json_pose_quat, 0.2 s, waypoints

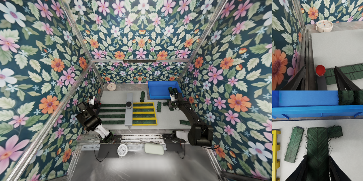R 308 -318 126, 47 0 -88, -1 -100 -1, 38. L 358 514 110, 88 -14 -45, -15 -99 1, 58. Camera -119 63 898, 63 0 -77, -1 -100 0
{"right": {"position": [0.308, -0.318, 0.126], "rotation": [0.004, -0.970, 0.009, -0.243], "gripper": 0.038}, "left": {"position": [0.358, 0.514, 0.110], "rotation": [0.045, 0.849, -0.061, 0.523], "gripper": 0.058}}

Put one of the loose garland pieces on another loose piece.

{"right": {"position": [0.314, -0.320, 0.140], "rotation": [-0.005, -0.965, 0.011, -0.262], "gripper": 0.024}, "left": {"position": [0.356, 0.509, 0.109], "rotation": [0.051, 0.846, -0.068, 0.526]}}
